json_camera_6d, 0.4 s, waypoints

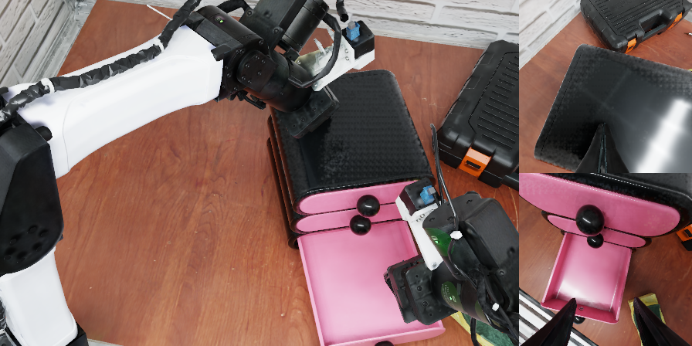R 198 120 663, -19 1 98, 92 -35 18, 68. L 89 -85 724, 55 19 81, 44 76 -48, 0. Camera 766, 1 -54 -84
{"right": {"position": [0.198, 0.120, 0.663], "rotation": [-0.349, -0.935, -0.054, 0.918, -0.353, 0.182], "gripper": 0.068}, "left": {"position": [0.089, -0.085, 0.724], "rotation": [0.711, -0.619, -0.334, 0.438, 0.761, -0.478], "gripper": 0.000}}

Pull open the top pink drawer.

{"right": {"position": [0.160, 0.069, 0.674], "rotation": [-0.140, -0.961, -0.239, 0.981, -0.167, 0.097], "gripper": 0.060}, "left": {"position": [0.086, -0.076, 0.732], "rotation": [0.732, -0.616, -0.293, 0.441, 0.755, -0.486], "gripper": 0.000}}
